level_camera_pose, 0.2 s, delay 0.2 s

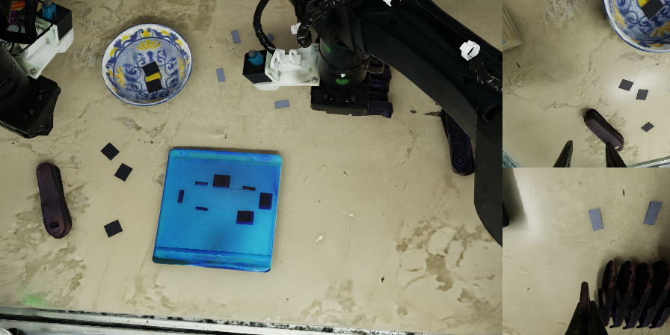R 77 806 352, 1 100 -1, 12 0 99, 7. L -296 753 307, 0 100 -1, 90 0 -44, 29. Camera 860, -4 95 31, 100 4 0
R519701338501600499512500599007 L426688327500600499590500456029

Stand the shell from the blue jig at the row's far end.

R519707339500600500512500599000 L426688327500600499590500456028
